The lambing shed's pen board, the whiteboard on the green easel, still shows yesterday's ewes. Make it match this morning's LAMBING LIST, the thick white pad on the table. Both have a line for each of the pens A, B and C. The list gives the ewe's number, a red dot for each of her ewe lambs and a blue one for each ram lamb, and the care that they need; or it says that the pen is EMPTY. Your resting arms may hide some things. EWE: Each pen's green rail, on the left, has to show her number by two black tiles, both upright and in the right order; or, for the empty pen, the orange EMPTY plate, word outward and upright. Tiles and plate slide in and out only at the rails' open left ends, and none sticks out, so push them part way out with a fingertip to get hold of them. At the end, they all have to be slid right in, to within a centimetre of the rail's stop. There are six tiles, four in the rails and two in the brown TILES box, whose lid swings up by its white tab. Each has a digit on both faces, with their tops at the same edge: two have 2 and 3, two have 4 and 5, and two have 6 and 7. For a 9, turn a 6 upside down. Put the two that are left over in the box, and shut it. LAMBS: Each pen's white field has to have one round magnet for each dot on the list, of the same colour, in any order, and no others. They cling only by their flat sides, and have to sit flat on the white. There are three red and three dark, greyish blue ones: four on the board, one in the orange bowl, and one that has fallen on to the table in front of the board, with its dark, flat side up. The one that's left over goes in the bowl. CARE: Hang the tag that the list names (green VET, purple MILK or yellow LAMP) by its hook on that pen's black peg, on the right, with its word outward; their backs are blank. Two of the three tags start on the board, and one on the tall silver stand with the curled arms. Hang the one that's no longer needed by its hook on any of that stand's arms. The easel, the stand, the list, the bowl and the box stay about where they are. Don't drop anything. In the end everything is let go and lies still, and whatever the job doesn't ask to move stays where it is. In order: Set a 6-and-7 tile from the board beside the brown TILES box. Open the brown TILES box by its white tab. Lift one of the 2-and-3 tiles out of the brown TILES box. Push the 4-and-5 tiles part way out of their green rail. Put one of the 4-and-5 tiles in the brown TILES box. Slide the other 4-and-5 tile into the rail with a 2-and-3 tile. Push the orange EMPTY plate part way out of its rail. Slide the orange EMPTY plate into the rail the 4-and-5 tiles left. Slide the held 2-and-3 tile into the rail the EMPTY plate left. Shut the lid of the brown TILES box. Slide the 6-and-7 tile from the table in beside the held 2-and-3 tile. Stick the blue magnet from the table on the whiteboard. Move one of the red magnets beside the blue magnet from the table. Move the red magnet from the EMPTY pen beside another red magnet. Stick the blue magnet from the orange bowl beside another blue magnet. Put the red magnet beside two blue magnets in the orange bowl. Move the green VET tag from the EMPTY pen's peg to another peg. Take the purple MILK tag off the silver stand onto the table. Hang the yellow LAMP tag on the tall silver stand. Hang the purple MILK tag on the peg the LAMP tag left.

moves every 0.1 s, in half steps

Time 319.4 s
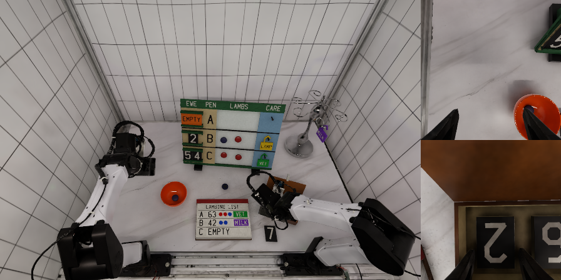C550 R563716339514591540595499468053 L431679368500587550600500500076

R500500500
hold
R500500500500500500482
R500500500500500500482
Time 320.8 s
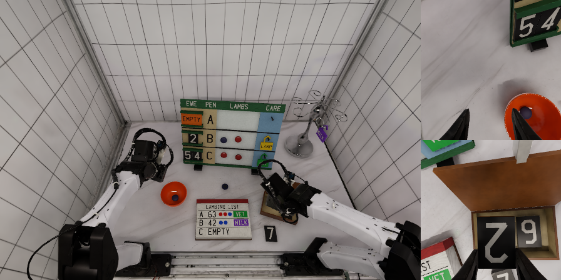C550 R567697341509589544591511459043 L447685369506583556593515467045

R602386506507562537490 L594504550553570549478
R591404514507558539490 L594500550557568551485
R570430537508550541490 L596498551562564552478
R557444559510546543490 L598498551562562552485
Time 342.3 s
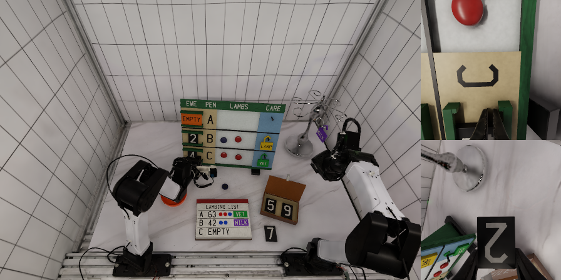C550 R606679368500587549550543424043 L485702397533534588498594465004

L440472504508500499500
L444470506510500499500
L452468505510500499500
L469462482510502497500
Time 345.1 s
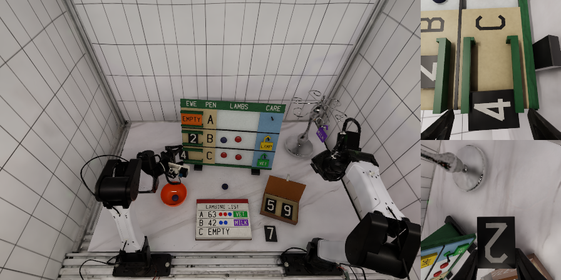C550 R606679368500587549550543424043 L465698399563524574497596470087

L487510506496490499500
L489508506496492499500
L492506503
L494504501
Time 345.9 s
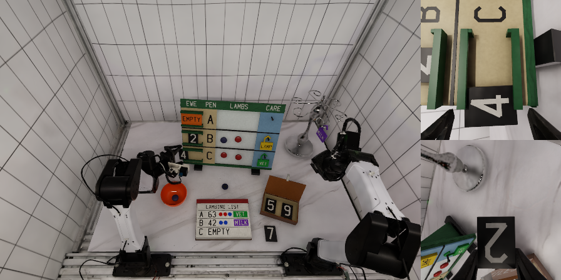C550 R606679368500587549550543424043 L464699400561525575499595469080

L498500498500500500464
L500500498500500500479
L502500498500502500493
L502500498500502500493
L502502498500502500493
L478502499
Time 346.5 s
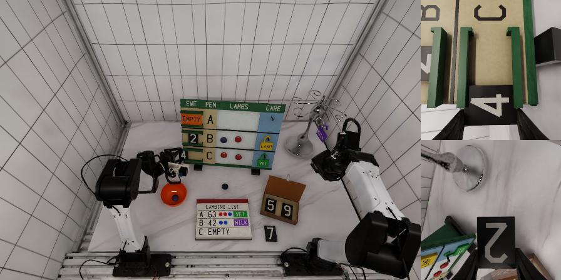C550 R606679368500587549550543424043 L463699400560525576499595469059

L456502500
L425500500
L415496500
L439452514501508504490
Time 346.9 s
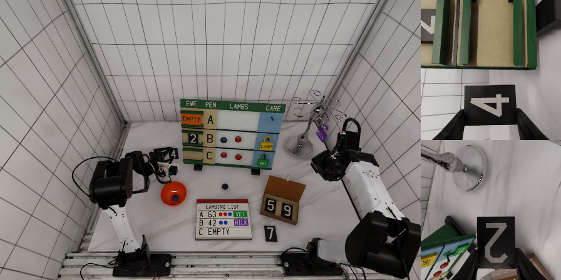C550 R606679368500587549550543424043 L449699401557525578501595469059

L472408528501512506490
L505376534501516508490
L520358531501516510490
L544404512497512506490
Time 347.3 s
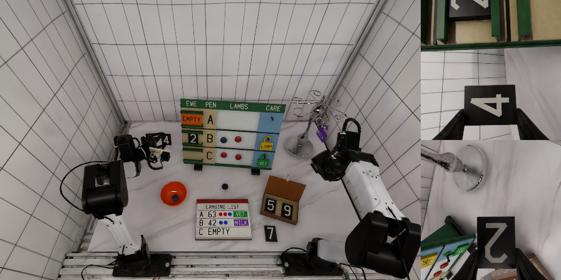C550 R606679368500587549550543424043 L445679409558523578497597474059

L568456493488510504490
L576498481486508502490
L565502485488502502490
L537492489
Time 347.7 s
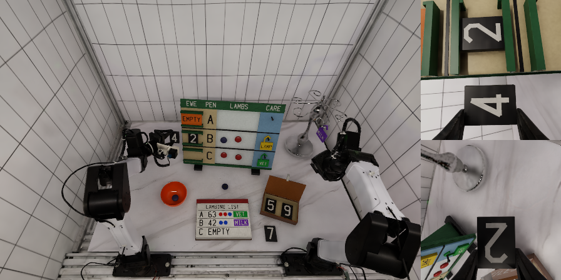C550 R606679368500587549550543424043 L455678409562527574494595470059

L517486490
L507486491
L507488489
L507488489
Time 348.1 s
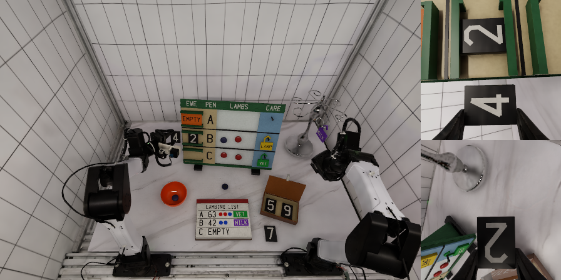C550 R606679368500587549550543424043 L456678409560528575495595469059

L509488489
L509488491
L507492495
L506500497
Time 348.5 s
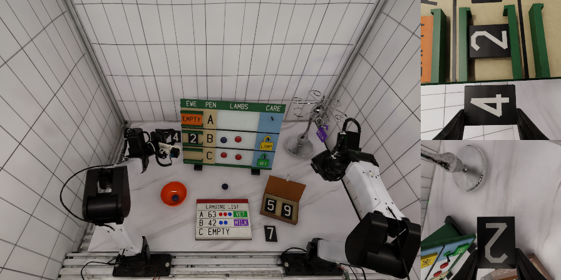C550 R606679368500587549550543424043 L457676408560528575494595469059

L502504498
hold
hold
hold
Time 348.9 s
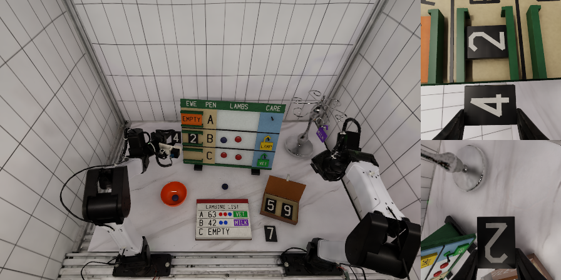C550 R606679368500587549550543424043 L457677407560528575495595468059

hold
L502498500502498498490
L504498499501494494490
L502496500501496496490
L501488504504496497490
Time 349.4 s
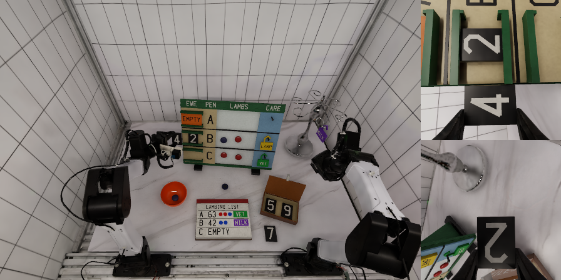C550 R606679368500587549550543424043 L458678406560529575497594466059

L497482506506498499490
L497484506508498499490
L499484506508500499490
L499488506506500499490
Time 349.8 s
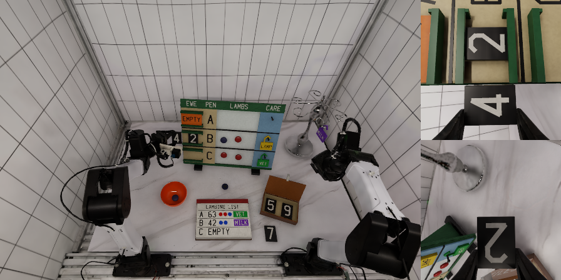C550 R606679368500587549550543424043 L457677407559528576498594467059

L498492502
L498496502
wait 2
L510498499
L520498497
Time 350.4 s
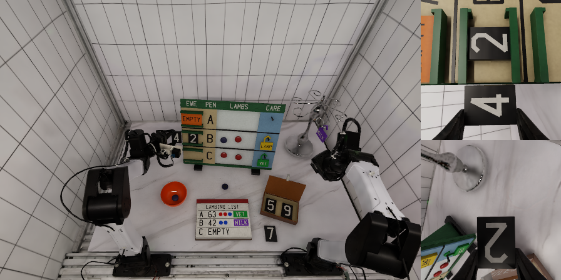C550 R606679368500587549550543424043 L458676407559527576498595468059

L534498497
L546500496
L536502495
L522500497
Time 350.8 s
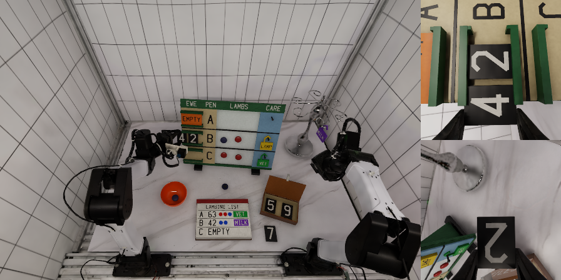C550 R606679368500587549550543424043 L463676407560527575497595468059

L504500497
hold
hold
L500500498500498502524
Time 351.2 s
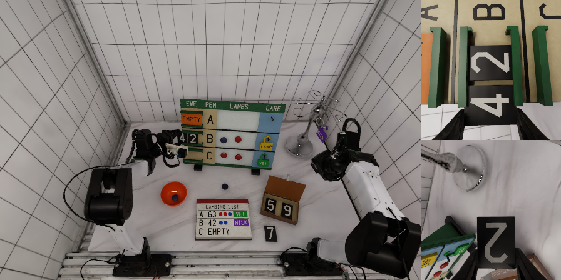C550 R606679368500587549550543424043 L464676407560527576498595468061

L500500498500498500524
L502500498500500500517
L502506498
L502510498
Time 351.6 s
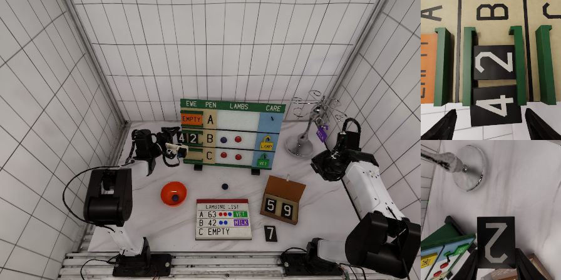C550 R606679368500587549550543424043 L464675407559526576498595469081

L502508498
L481510507
L459510514
L450510517
L446512520
L464512515498504502460
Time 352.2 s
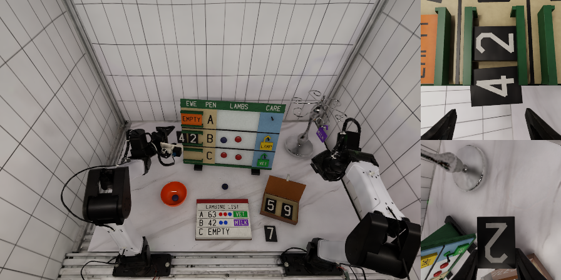C550 R606679368500587549550543424043 L457675408558525578499595470073

L481512511496506503460
L489512508496506503460
L487512508496504501478
L497514506496504501486
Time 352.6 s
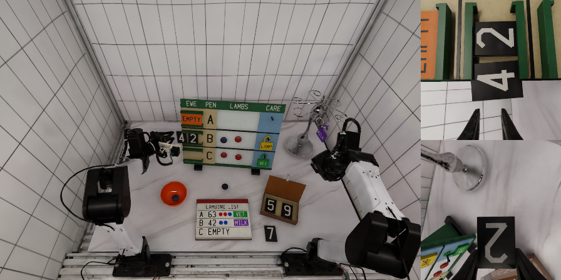C550 R606679368500587549550543424043 L456675409559525577498595470022

L509514505
L529514504
L541514504
L549514503
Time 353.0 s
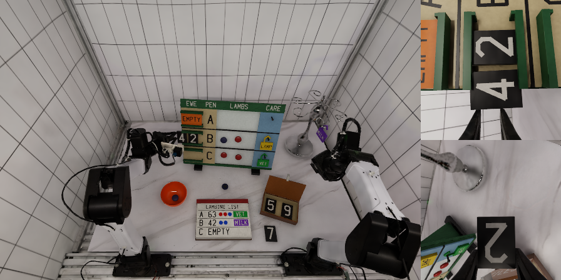C550 R606679368500587549550543424043 L459675408560526576497595470021

L543514504
L521512505
L505512505
L495514505
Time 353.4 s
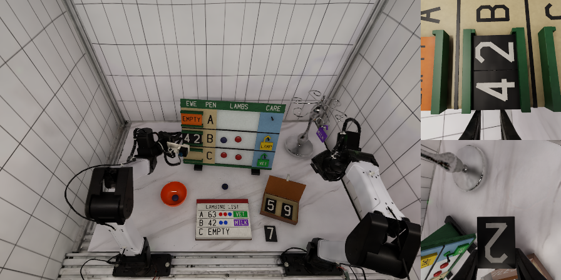C550 R606679368500587549550543424043 L465675408560526576497595469021

L494514503
L496512503
L496512503
L496510503
L496510503
L498510502
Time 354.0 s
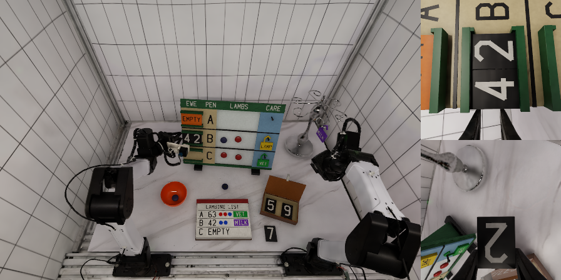C550 R606679368500587549550543424043 L465675408560526576497595469021

L498510502
L500506502
hold
hold
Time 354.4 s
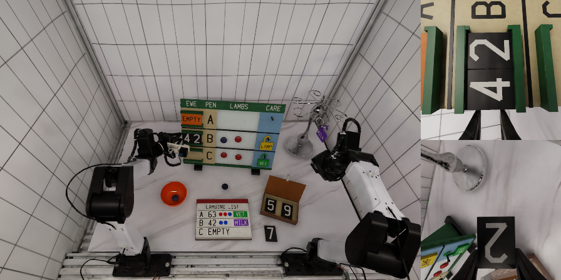C550 R606679368500587549550543424043 L465677409559527576497595468021

hold
L477496493
L453492484
L470458458500492502494
L497422432501486506494
L563390433503482508491
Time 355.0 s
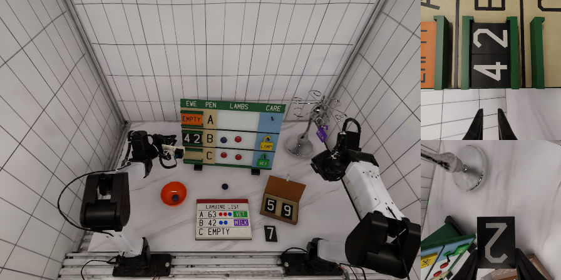C550 R606679368500587549550543424043 L461672403555528579498595468014

L611380452503478510494
L634412477495472509495
L627436497489464510500
L601442512493458509500
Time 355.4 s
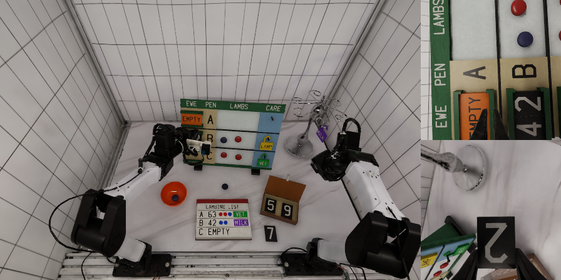C550 R606679368500587549550543424043 L485657397552527581496595471005

L584446521495456509500
L540478543495460507500
L510498557495468507500
L484510561497478505500
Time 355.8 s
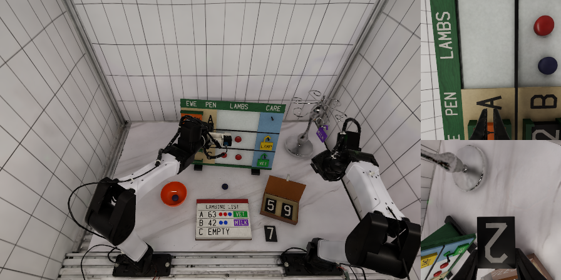C550 R606679368500587549550543424043 L500652402539530587496595469005

L476508560498484502500
L475494550502490500500
L477484541504494499500
L486474528506498497500
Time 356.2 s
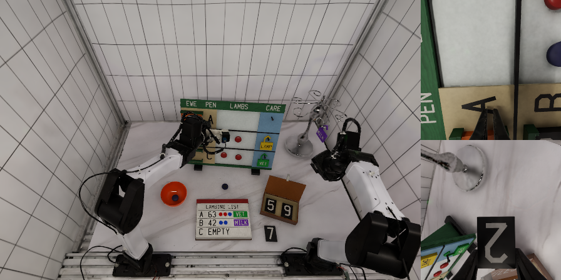C550 R606679368500587549550543424043 L497657410533533588496594466005

L494472517506500497500
L499472508506502497500
L501472506506502497500
L501472506506502499500
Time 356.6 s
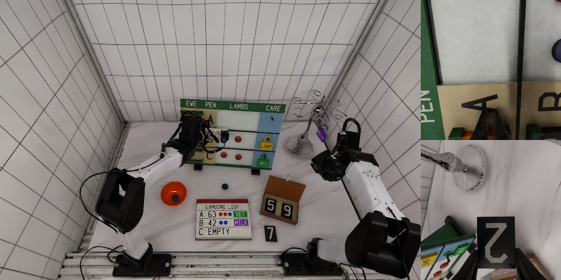C550 R606679368500587549550543424043 L496656410533533589497594466005

L501472506506502499500
L501476506
L501486504
L500496500
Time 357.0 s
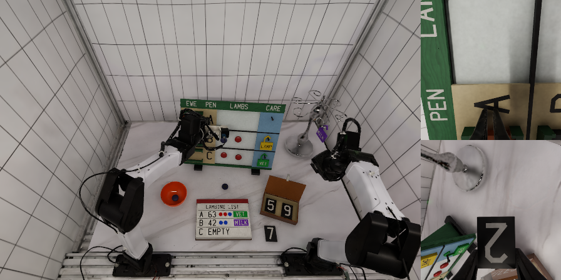C550 R606679368500587549550543424043 L496653411533530589498595468005

hold
hold
hold
L486502500
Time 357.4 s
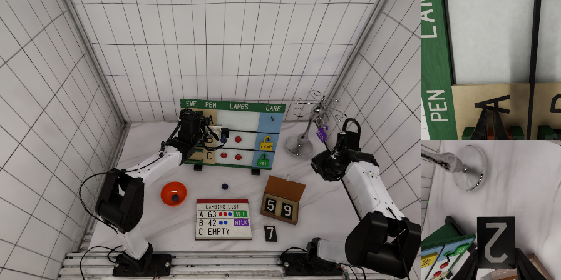C550 R606679368500587549550543424043 L496653411534530589497595469005

L472500500500498498500
L458500502
L451502497
L445502497
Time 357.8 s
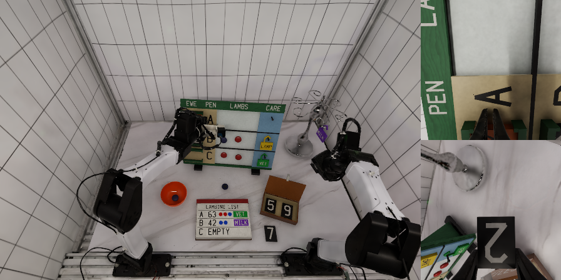C550 R606679368500587549550543424043 L492653412535531588498595468005

L441502498
L453494468502498500505
L460486441502498500505
L428484447501516496540
